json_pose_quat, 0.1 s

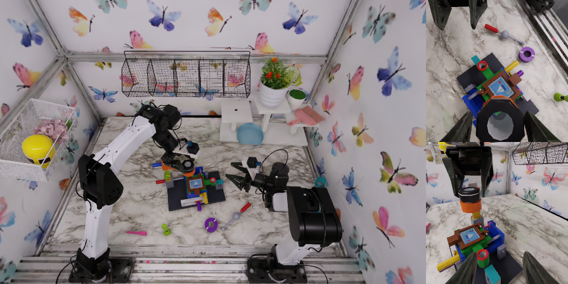R 316 -155 170, 41 91 -5, 91 -41 0, 52. L 320 19 207, -26 -54 -80, -90 43 0, 61. Camera -125 -75 881, 63 -1 -77, 0 -100 1
{"right": {"position": [0.316, -0.155, 0.170], "rotation": [0.374, -0.610, -0.393, -0.577], "gripper": 0.052}, "left": {"position": [0.320, 0.019, 0.207], "rotation": [0.268, 0.505, -0.803, 0.168], "gripper": 0.061}}

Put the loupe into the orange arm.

{"left": {"position": [0.331, 0.015, 0.212], "rotation": [0.244, 0.554, -0.773, 0.191], "gripper": 0.068}}
